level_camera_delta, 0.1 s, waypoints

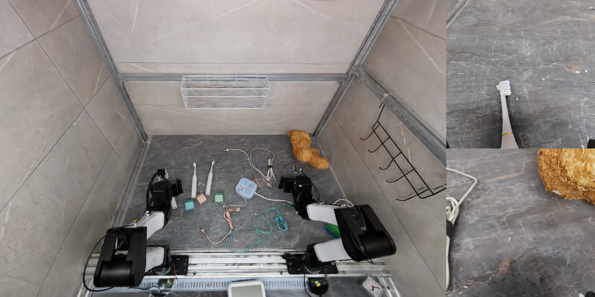R 362 809 492, 14 45 88, 99 -4 -14, 95. L -272 800 459, -19 47 86, 98 -1 22, 95. Camera 886, 0 76 65, 100 -1 0

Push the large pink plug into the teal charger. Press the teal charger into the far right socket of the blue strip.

R460500510458479491495 L570490430480490495496
